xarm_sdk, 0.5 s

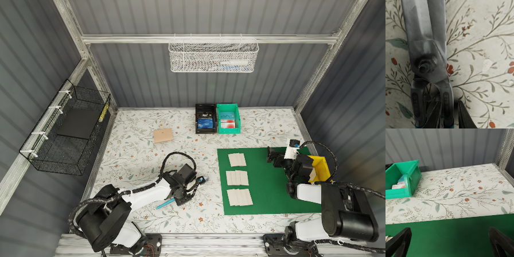R 377 -334 103, 95 4 -31, -1 -99 -14, 96. L 198 120 15, 20 -15 -97, -90 -43 -11, 23. Camera -108 61 900, 61 2 -79, 0 -100 -2
right.set_servo_cartesian([377.5, -334.5, 102.8, -155.2, -70.3, -24.0])
right.set_gripper_position(846)
left.set_servo_cartesian([197.8, 119.7, 15.5, -173.4, -12.8, -65.7])
left.set_gripper_position(207)

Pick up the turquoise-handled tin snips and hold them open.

left.set_servo_cartesian([197.4, 121.4, 14.4, -173.6, -12.5, -65.2])
left.set_gripper_position(0)
